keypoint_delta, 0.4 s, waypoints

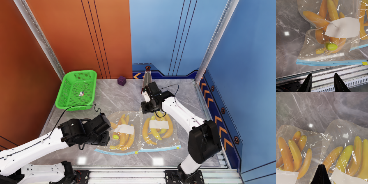R 41 717 467, -33 89 31, 92 23 31, 0. L -175 696 279, 19 94 30, 98 -16 -13, 38. Camera 880, 0 76 65, 100 0 0

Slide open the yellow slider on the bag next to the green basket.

R438499510482503433479508435 L572510495507505451517511446
